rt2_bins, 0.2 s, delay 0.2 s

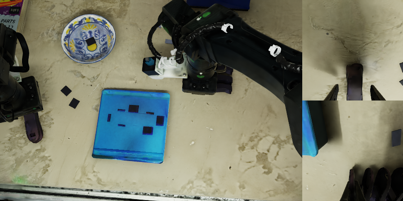R 311 -63 29, 0 -1 -100, 99 -11 0, 7. L 249 306 33, 0 0 -100, 30 -96 0, 48. Camera 3 2 860, 31 4 -95, 1 -100 -4

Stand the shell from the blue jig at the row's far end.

0 128 128 129 128 128 130 202 128 128 128 128 128 128 239
